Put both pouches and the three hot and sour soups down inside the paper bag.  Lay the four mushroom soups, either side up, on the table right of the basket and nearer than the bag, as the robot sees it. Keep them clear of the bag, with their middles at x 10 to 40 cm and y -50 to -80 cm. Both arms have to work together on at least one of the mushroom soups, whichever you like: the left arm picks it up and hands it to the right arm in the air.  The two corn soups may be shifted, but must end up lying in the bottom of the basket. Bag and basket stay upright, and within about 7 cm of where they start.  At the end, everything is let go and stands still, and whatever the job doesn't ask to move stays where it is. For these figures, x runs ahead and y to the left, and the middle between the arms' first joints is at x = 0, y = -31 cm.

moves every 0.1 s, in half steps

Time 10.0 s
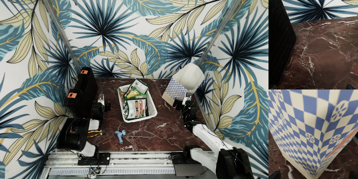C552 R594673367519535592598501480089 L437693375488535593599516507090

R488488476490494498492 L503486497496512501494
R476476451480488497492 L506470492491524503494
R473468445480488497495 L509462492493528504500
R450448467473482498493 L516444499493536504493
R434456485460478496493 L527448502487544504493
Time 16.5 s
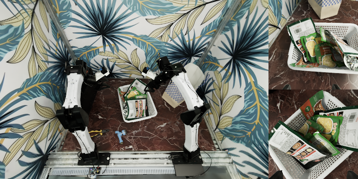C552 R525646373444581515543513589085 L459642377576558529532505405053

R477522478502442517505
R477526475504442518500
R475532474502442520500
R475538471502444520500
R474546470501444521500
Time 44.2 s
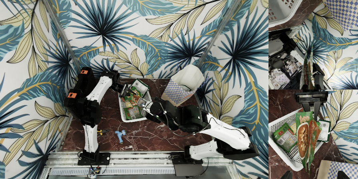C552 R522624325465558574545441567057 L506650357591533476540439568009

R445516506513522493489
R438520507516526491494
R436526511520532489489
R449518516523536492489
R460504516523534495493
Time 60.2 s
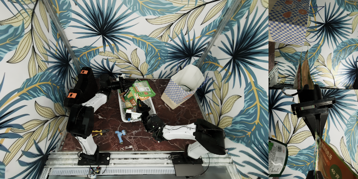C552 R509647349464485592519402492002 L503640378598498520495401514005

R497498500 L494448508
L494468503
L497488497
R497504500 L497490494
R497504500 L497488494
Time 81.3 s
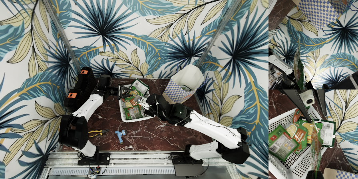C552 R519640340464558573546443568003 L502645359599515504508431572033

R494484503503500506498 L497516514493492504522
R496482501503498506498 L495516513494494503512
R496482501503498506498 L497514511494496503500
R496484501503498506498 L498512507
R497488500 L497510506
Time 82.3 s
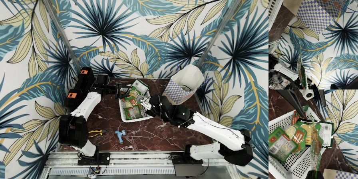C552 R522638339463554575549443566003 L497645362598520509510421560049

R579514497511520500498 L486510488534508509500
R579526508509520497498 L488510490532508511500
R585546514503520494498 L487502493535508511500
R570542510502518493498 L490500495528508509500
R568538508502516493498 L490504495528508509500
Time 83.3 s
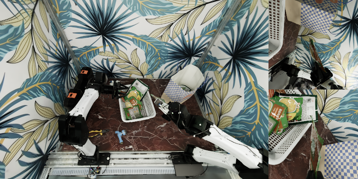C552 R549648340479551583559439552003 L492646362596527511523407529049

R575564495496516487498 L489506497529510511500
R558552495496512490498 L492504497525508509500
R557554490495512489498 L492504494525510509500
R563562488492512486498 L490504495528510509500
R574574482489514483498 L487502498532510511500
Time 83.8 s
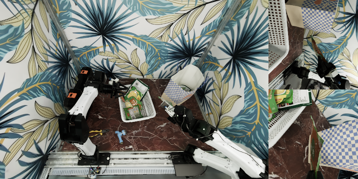C552 R562656339489552585562437547003 L490646363594531512530405512049

R560564485491512484498 L490504495525510509500
R559566480488512484498 L490506495525510509500
R561570478486514483498 L489504497527512511500
R576582472484518480498 L487504498529512511500
R560568473485512481498 L489504497525510509500
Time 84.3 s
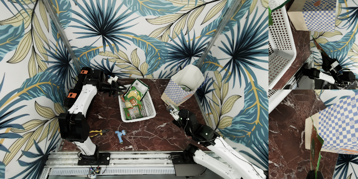C552 R574664336500555584563435542003 L488646364593535513536407495049

R562568472484514480498 L490504495525510509500
R567568472482518478498 L487504495527512511500
R580582468479522475498 L486500500531512512500
R564570472482518478498 L487502498524510511500
R567566478484520474498 L487504495527512511500
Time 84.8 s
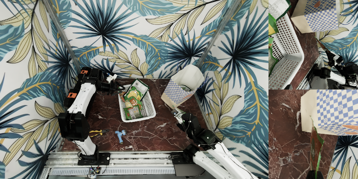C552 R585673332513559580563433539003 L485646365591539514541412479049

R573566484484524471498 L483504497528514512500
R577564485484528471498 L483502500529514511500
R579560499488530467498 L480502499532516514500
R576552516492530466498 L479504498536518515500
R566546520495526469498 L483502497532516514500
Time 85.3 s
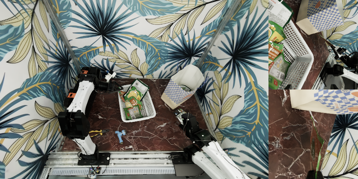C552 R598683332536561570559427533003 L481646367589544516546421460049

R564542530497526467498 L480502497532516514500
R564538539502528468498 L477502497534518515500
R557532534502526470498 L482502498529516514500
R554542531502530470498 L477502499534518515500
R554544531505534470498 L476502498536520518500
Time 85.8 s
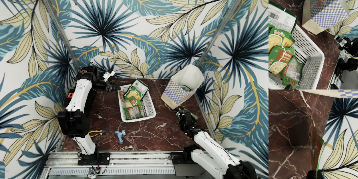C552 R608692340556557561552419528003 L476645369586548519549436441049

R547552524508540471498 L469498502542522521500
R538562511506540472498 L466498502545524521500
R523536498510530479518 L465498500545526521500
R513514490513520488518 L466500499545526521500
R506508480506512492534 L467500501543526522500
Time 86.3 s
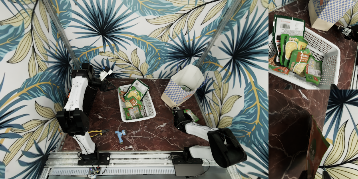C552 R612701344571548551546413518024 L468644372581553524548462421049

R503510477502510493521 L467500501545528524500
R495524472496508493516 L470498501539526521500
R492532469495506491506 L476500498533522518500
R491534467495506491500 L483502494525520512500
R497530467495506491500 L487502493520516509500
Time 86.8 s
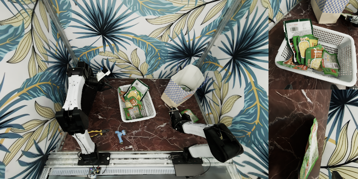C552 R608704344571548552547413516044 L462643374577557528542488410049

R502522468495508491500 L493500493514514506500
R509514469493506490500 L493500496513512507500
R514510471493506490500 L492500497513512507500
R515508472492506488500 L489500497515512507500
R515508472492504488500 L486500497515514507500
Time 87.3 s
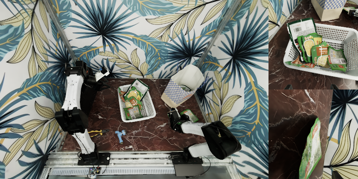C552 R607705343571547552548413514044 L460642375575558530537500407049

R515508472492504488500 L489500494514512506500
R512508475490504490500 L495500494508510503500
R509508480492502491500 L502504490503508500500
R505506487495502494500 L505504490500506500500
R503504494 L505502490
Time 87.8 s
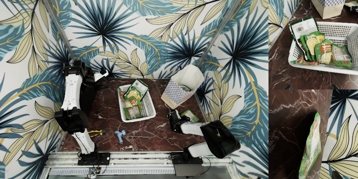C552 R609706340574546549544411516044 L458641375575559531534507406049

L505502490
L506502492
L506502495
L504500496
L504500499
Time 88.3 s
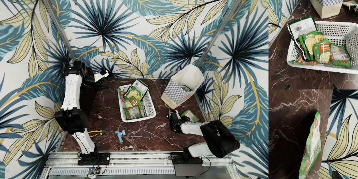C552 R609706340575545548543411516044 L458642374575559530533506406049

hold
hold
hold
R489490494500490514500
R478480488499482528500
R461476488499474540500
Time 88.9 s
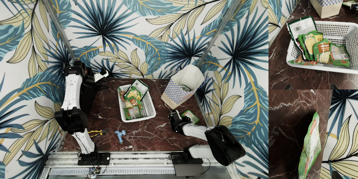C552 R608703339570548553549414515044 L458642374575559530533506406049

R449482490495468544500
R437502486485464542500
R428510482479460542500
R416508484479460545500
R408498488483460546500
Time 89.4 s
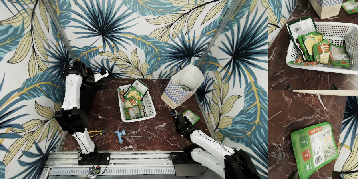C552 R598701337546564561564428527044 L458642374575559530532506406049

R398484489485462548500
R394476487486464552500
R393470483484466551500
R393468477484468551500
R414474479486476541500
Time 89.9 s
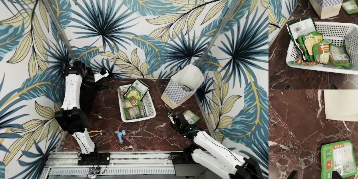C552 R581696334515576563573448545044 L458642374575559530532506406049

R416470478486478538500
R411462479483478538500
R414458482485480536500
R401446489482480539500
R387440488476478542500
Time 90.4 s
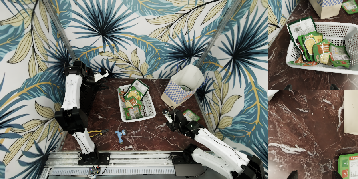C552 R568690332495583556575466557044 L458642374575559530532506406049

R381438500473478539500
R388442510475482538500
R398450511475484532500
R426464504482486525500
R425468511482488525500
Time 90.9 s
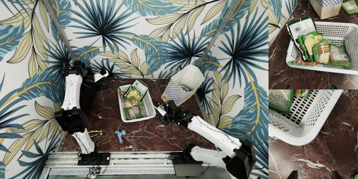C552 R551683336479587544574484565044 L458642374575559530532506406049

R422470519481488524500
R407466533480486525500
R427470525485488522500
R430478525485490522500
R430484531481490521500
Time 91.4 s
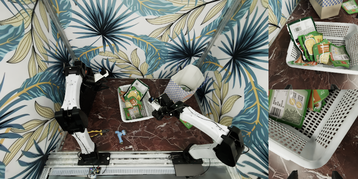C552 R539681342472590534572496569044 L458642374575559530532506406049

R414486546478490523500
R435486534484490521500
R440496529481490521500
R438502534478490521500
R425510549475490521500
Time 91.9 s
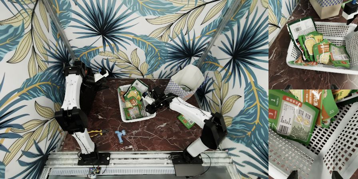C552 R528684352466591523570509571044 L458642374575559530532506406049

R444506531481490518500
R451512518478488518500
R457510513477488519500
R454514521477488519500
R460520516477488516500
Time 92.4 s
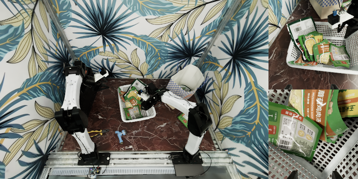C552 R521691359462592510569520570044 L458642374575559530532506406049

R469510505481488515500
R472502496481488515500
R476498492481488515500
R478500491481490515500
R481504488480490514500
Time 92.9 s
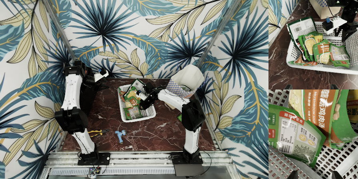C552 R519696359460592500567529569044 L458642374575559530532506406049

R481502488481490512500
R480500491483490514500
R480500491483490514500
R485494490485492514500
R486490491490492512500
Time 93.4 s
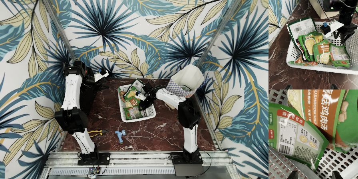C552 R518699359459591493565534568044 L458642374575559530532506406049

R486484491493492513500
R486484494493494513500
R486484494495494513500
R486484497495494513500
R487486495495494510500
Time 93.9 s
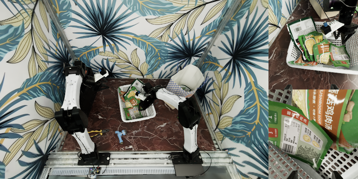C552 R517698358457590491563537568044 L458642374575559530532506406049

R490490498497496508500
R494496497497498506500
R499502496
R502504496
R503504497
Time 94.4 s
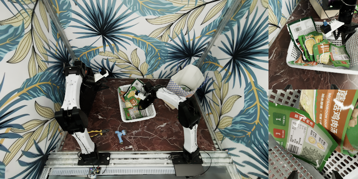C552 R516696358454588489560540569044 L458642374575559530532506406049

R503504497
R503504497
R503504497
R503504497
R501504499
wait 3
R498520507499500487500
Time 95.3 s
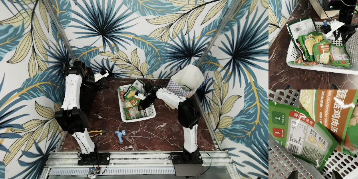C552 R516697358454588489561540569044 L458642374575559530532506406049

R497536514498498477500
R491550514499500479500
R483550505500500486500
R479544495503500492500
R475544496
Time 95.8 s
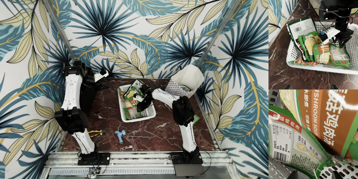C552 R514706359462592486563537568044 L458642374575559530532506406049

R480538499
R486530502
R490514507504500499460
R491504508504500499460
R501470504503500500476
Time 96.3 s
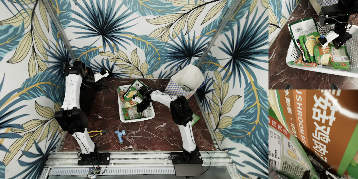C552 R513710359462592487564536568012 L458642374575559530532506406049

R514440500504500499489
R520402501506500497489
R521364505508502500490
R511332509514502500491
R507318510517504500493
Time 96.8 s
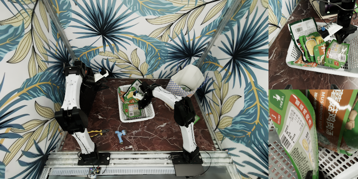C552 R514695359462592487564536568005 L458642374575559530532506406049

R511318503514508498500
R514324492510508496500
R517374484504508496500
R516428479500504494500
R515482475495502491497
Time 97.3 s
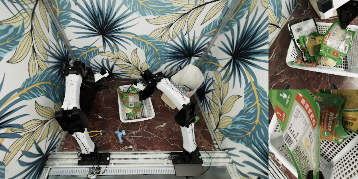C552 R515671361462592495567532567004 L458642374575559530532506406049

R510490482497502494497
R503486492
R500486494
R499486496
R497486497
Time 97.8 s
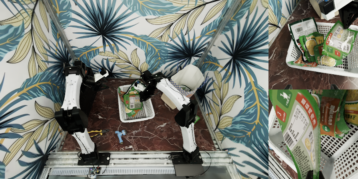C552 R516671359464593493568531566004 L458642374575559530532506406049

R499484499
R500484500
R501486501
R501490501
R500496500
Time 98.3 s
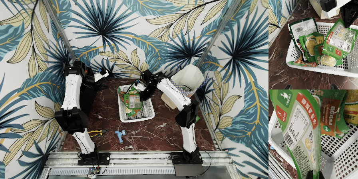C552 R516669359463593495568531567004 L458642374575559530532506406049

hold
hold
hold
R528470498501506504498
R554436496504512507498
R575430489504514507498
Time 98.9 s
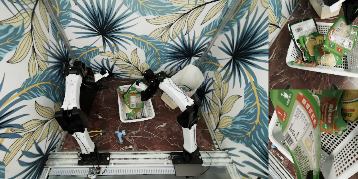C552 R519665359462592497569530566004 L458642374575559530532506406049

R589436487503514509498
R590462481497510506498
R557490485494502503497
R551502484494500503498
R559506480494500503498
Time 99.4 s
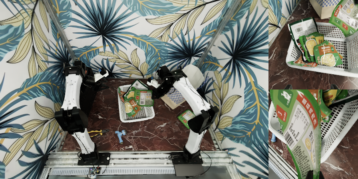C552 R536657356461592501574531560004 L458642374575559530532506406049

R573500475496500504498
R556490486
R554494482500498506498
R556504475497498506498
R569514468494498505498
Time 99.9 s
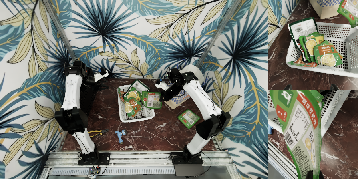C552 R549657351461592502576531557004 L458642374575559530532506406049

R553506480
R550508477498498504498
R552514470497498506498
R563522462494500505498
R549514476497500506498
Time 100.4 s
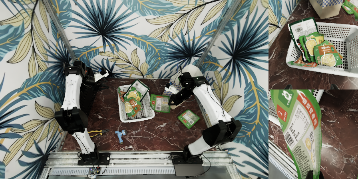C552 R564659345461592503579532553004 L458642374575559530532506406049

R543516473497496506498
R545524466496496507498
R558532456493498507498
R545522469496498507498
R536524466494496508498
